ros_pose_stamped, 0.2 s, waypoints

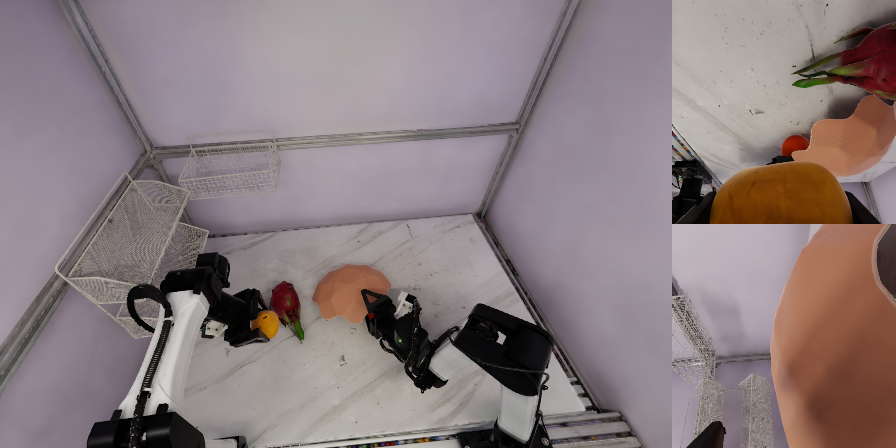R 345 -32 110, 88 45 -13, -12 -5 -99, 68. L 257 233 202, 9 -47 -88, 100 7 7, 66. Camera -79 64 869, 70 -3 -72, -8 -100 -3
right_pose: {position: {x: 0.3453, y: -0.0317, z: 0.1102}, orientation: {x: -0.639, y: 0.394, z: -0.341, w: 0.566}}
right_gripper: {position: 0.0684}
left_pose: {position: {x: 0.2568, y: 0.2326, z: 0.2020}, orientation: {x: 0.668, y: 0.703, z: -0.143, w: 0.200}}
left_gripper: {position: 0.0658}

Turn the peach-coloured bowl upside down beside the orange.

right_pose: {position: {x: 0.3302, y: -0.0402, z: 0.0794}, orientation: {x: -0.667, y: 0.408, z: -0.318, w: 0.536}}
right_gripper: {position: 0.0698}
left_pose: {position: {x: 0.2568, y: 0.2326, z: 0.2020}, orientation: {x: 0.668, y: 0.703, z: -0.142, w: 0.200}}
left_gripper: {position: 0.0459}
